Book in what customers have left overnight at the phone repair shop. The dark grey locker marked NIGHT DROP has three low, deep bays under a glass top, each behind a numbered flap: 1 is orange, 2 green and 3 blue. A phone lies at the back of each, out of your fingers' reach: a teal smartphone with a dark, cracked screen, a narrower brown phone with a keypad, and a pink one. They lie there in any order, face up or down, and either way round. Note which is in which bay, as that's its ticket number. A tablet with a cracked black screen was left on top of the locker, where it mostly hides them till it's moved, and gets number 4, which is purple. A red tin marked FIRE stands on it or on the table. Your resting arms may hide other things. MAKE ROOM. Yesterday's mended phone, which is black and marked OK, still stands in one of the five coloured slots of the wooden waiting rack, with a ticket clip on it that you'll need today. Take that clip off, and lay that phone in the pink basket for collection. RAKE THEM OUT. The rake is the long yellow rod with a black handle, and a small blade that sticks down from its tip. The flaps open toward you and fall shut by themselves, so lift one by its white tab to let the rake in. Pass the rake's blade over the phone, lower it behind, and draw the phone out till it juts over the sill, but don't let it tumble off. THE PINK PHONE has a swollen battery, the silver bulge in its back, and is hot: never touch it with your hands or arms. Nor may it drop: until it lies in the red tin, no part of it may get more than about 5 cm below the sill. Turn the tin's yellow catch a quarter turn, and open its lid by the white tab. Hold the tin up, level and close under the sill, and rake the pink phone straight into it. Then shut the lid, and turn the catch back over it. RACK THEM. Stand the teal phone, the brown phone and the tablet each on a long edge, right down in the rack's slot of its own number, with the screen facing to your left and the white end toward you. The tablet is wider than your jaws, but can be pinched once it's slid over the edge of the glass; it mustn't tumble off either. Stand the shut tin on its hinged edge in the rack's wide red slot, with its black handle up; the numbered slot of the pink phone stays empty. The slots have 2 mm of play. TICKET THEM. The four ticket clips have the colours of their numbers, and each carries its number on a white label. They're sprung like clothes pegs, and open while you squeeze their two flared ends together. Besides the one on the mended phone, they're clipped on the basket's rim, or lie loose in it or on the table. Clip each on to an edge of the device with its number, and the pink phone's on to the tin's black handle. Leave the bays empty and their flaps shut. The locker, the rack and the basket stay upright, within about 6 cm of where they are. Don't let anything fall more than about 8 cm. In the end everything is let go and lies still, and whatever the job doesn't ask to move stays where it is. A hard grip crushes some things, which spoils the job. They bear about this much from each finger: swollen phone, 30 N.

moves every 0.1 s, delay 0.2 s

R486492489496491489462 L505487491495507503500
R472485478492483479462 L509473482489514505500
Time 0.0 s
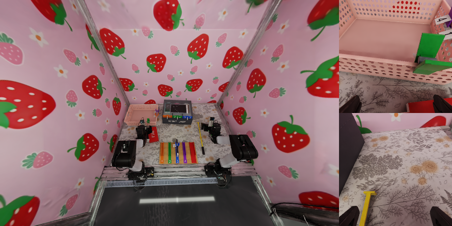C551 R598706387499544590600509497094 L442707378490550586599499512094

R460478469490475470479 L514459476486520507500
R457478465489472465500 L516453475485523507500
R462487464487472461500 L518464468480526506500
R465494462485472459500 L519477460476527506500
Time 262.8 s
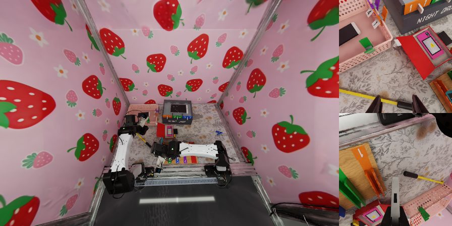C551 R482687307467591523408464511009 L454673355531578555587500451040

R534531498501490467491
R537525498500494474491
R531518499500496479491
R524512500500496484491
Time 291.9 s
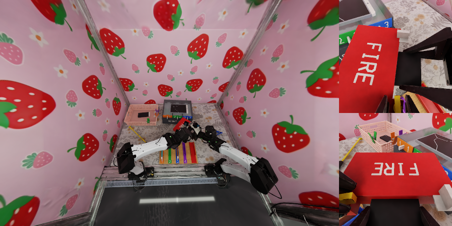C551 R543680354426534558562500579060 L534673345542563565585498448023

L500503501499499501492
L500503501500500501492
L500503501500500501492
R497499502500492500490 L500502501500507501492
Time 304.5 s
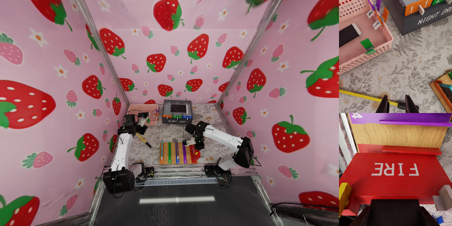C551 R560691321517598493498507600060 L454672356531577555587500451022

R493510503507502493490
R494508504506501496490
R497505506505501499490
R498505506504501499490
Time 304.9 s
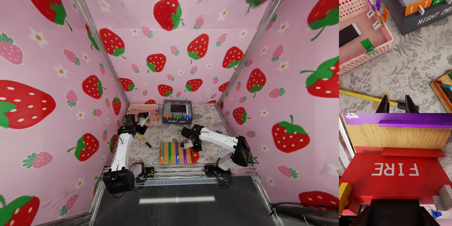C551 R558694320525597496500504600060 L454672356531577555587500451022

R498504505504500500490
R498504504503500500490
R498504504503500500518
R498504504503500500518
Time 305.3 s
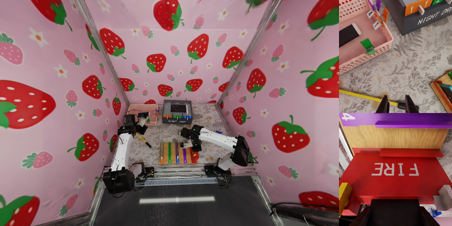C551 R558694320525597497501503600060 L454672356531577555587500451022

R498504503503500500517
R499504502
R500504500
R502503499
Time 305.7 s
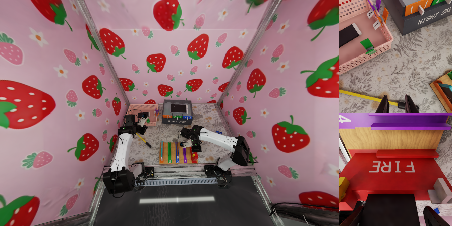C551 R557694322524597500501499600077 L454672356531577555587500451022

R502502498
R498492499502499503500
R495481499505498508500
R492472500508498512500
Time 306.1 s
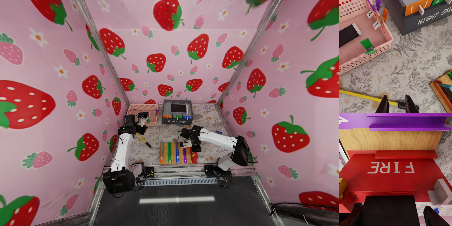C551 R557695321525597501501499600077 L454672356531577555587500451022

R491464501510498515500
R492471502508498512500
R494482502505499507500
R498491501502500503500
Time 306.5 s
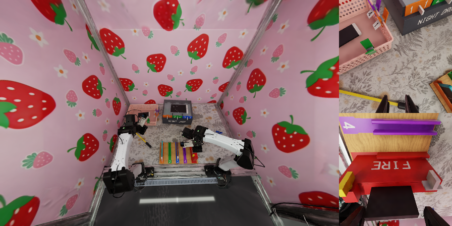C551 R555688321513599509499491600077 L454672356531577555587500451022

R498494501
R498494501
R498494501
R498494501
R499495501
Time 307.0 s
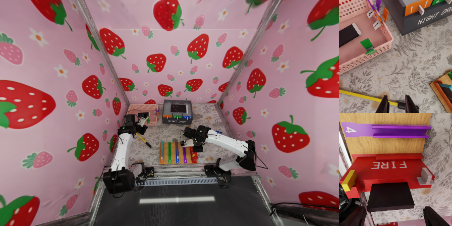C551 R555687321512599510499490600077 L454672356531577555587500451022

R500497500
R501498500
hold
hold
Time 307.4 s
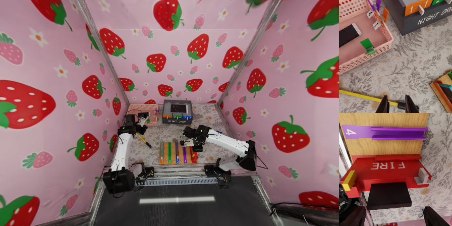C551 R555686321511599510499490599077 L454672356531577555587500451022

hold
hold
hold
R522500500498506504500 L513502517501500500478
R545500499495512508500 L525504535502499501478
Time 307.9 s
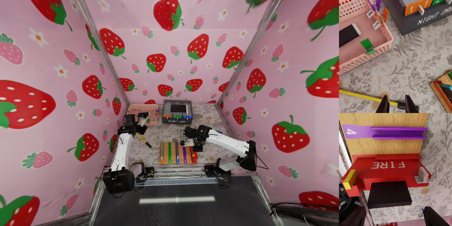C551 R555685321511599510499490599077 L454672356531577555587500451022

R564502498495516512500 L533505551504497501493
R567503495496515513500 L532503558506494501500
R561505497499514515500 L529500562508491501500
R556505502501515516500 L529497564509491501500
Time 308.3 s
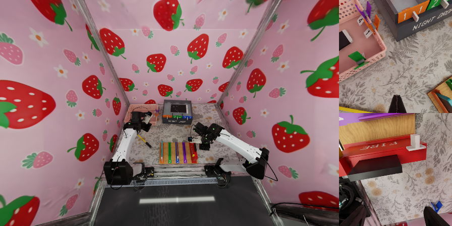C551 R574683324502599510521490597077 L464676367533578552585499448000

R539501516506517518500 L530497564509491500500
R522497530511517520500 L530498563509491499500
R503494544514517522500 L530498562510491499500
R494490555517520523500 L531499561510492498500
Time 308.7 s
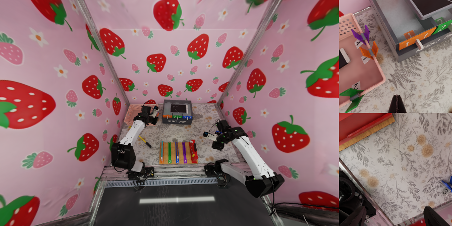C551 R593682326491598517550490586077 L475677385531576557587501451000

R489487562517522525500 L532499561510492498500
R488484567518525527500 L533499561509492497500
R490482564517524526500 L533499560509492496500
R491480560517521524500 L534500559509493496500
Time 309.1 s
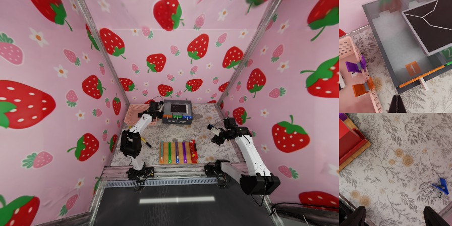C551 R593680340478592533570491571077 L487679404531571563589502454000

R492483548514516520500 L529501552508493496500
R494486540512512516500 L526502545507494496500
R495490530509508512500 L518501533505494497500
R495494523507505509500 L513501525504495498500
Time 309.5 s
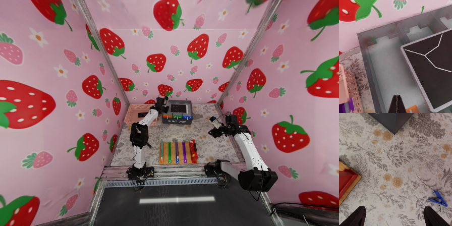C551 R591675352471583548583497556077 L497680420532566568590501457000

R496497517505502506500 L507500517503495499500
R497499513503501505500 L505502512502496499500
R497501511502500504500 L503504507502497500500
R497501510502500504500 L502505505501497501500
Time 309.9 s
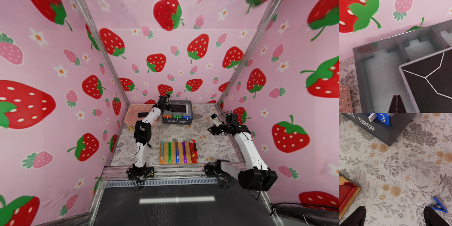C551 R591674356469579553586499552077 L501679426532563571591499459000

R497500510503500503500 L502505504
R498500508503500503500 L502505504
R499501505 L501505504
R499503502 L501506504
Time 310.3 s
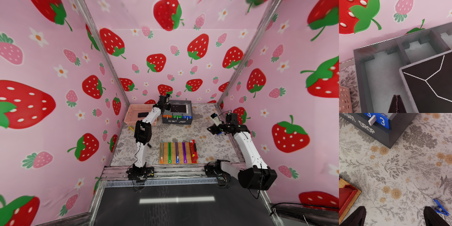C551 R590673358468577554586500551077 L501679426532562571591499459000

R499503500 L501505503
R500503499 L501502503
R500501499 L500499502
L499498502
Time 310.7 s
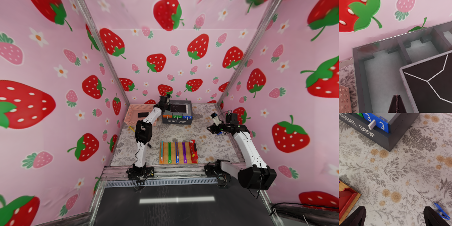C551 R590674358467577555586501551077 L501681427530563572592500461000

hold
hold
hold
hold
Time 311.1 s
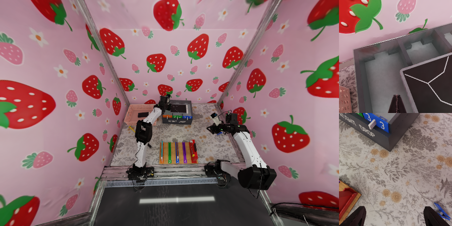C551 R590674358467577555586501551077 L501681427530562572592501461000

L500507499498500500500
L501514498497501501500
L501519498496501501500
L500521498496501501500
L502519498496501501500
L503517497497501501500
L507513496497502501500
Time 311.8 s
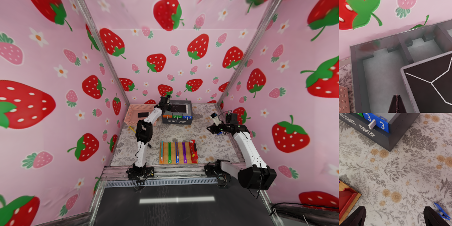C551 R590674358467577555586501551077 L501684428529564571592501461000

L511510495498502501500
L520508493499504501500
L526505492499505500500
L529503492500506500500
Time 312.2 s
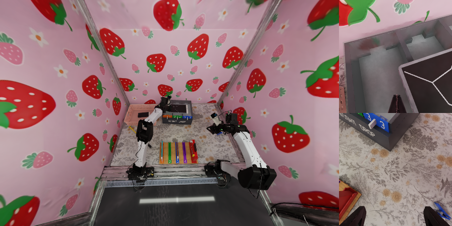C551 R590674358467577555586501551077 L504687427530565570592501460000

L530503491500506500500
L533505490499507500500
L535505489499507499500
L535506489499508499500
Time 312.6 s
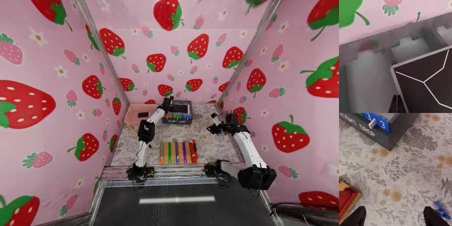C551 R590674358467577554586501551077 L511686426532564570590502457000

L534507488499508499500
L534506488499508499500
L535505488499508499500
L536505488499508499500
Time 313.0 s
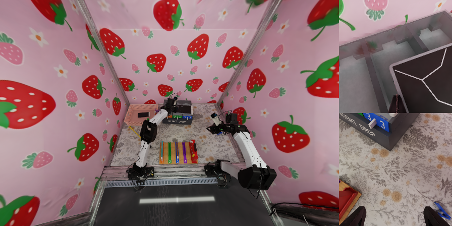C551 R590674358467577554586501551077 L520686425536563569588502452000

L536505487499508499500
L530506488498507499500
L524506489498506499500
L515507491497505500500
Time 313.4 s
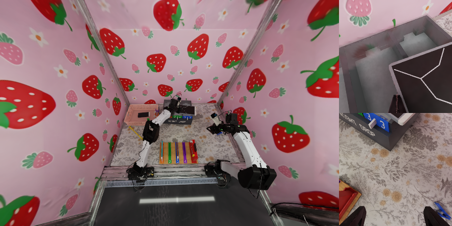C551 R590674358467577554586501551077 L529686423540561568585502448000

L510508492497504500500
L501503494497502500500
L493498495498501500500
L489486496499500499500
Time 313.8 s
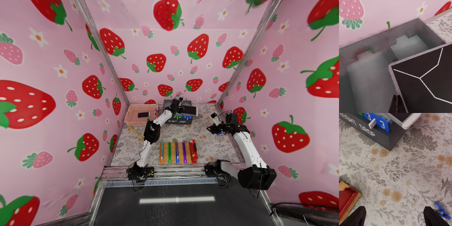C551 R590674358467577554586501551077 L531686423541560568585502447000

L484474496501500498500
L487474494
L488475494
L491477493
L493483492
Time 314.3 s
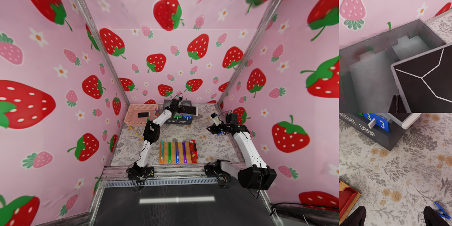C551 R590674358467577554586501551077 L529684424541560569585502447000

L494486492
L494486492
L494486494
L496489497
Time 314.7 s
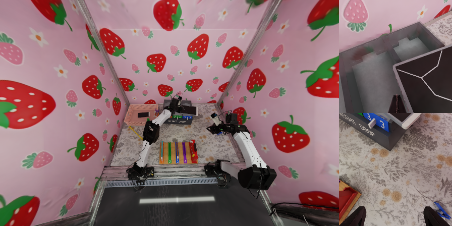C551 R590674358467577554586501551077 L529682422542560568585501447000

L497496499
L499504500
L500507499
L500506500
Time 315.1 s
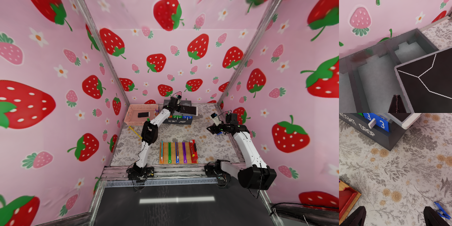C551 R590674358467577554586501551077 L528678422543558569585501447000

L500505500
L501504501
L501504501
L501503501
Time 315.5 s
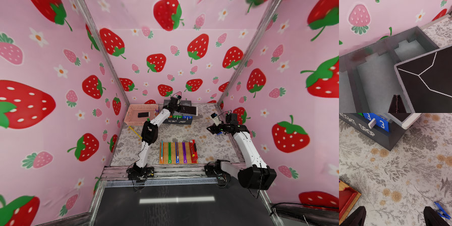C551 R590674358467577554586501551077 L528678421543559569584501446000

L501503501
L501503501
L501503501
R497487514502510509460 L484502487499499502500
R494474528504521518460 L467501472497499504500
R491464541506529527472 L453496460497498505500
R489461548507531533493 L448474460501498503500
R489466550506531537500 L449464462503498502500
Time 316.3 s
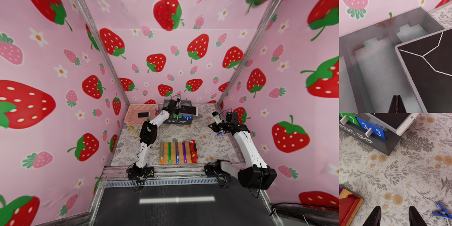C551 R589669363466572561592510539035 L520687413538567563585502447000

R489471551506531540500 L451470462502499502500
R487477551507528543500 L452481460499500502500
R487482551507526545500 L452490457497500503500
R488494550506523547500 L451493454496500503500
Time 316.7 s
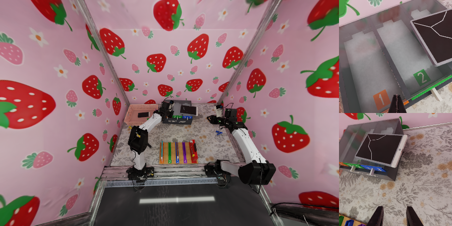C551 R586661377464557574590541512032 L503678400535567565586504449000

R487500550506519549500 L452493453495501503500
R486513548507515549500 L452491453495501502500
R485520547508513550500 L452492453495501502500
R485531544509509547500 L453496451495501501500
